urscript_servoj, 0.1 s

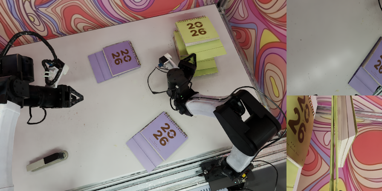R joints 23 114 47 51 65 -82, 443 -286 121, 72 -69 -11, 14 0 99, 7. L joints -6 107 103 -79 31 9, 362 178 197, 5 -54 -84, -30 -81 51, 35. Camera 142 4 790, 28 -7 -96, -25 -97 0
servoj([0.4044, 1.9901, 0.8263, 0.8947, 1.1360, -1.4236]) # right
rq_move(238) # right
servoj([-0.1112, 1.8593, 1.7927, -1.3743, 0.5477, 0.1514]) # left
rq_move(163) # left

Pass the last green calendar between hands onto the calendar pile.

servoj([0.4024, 2.0084, 0.8316, 0.8627, 1.1492, -1.4056]) # right
rq_move(255) # right
rq_move(162) # left
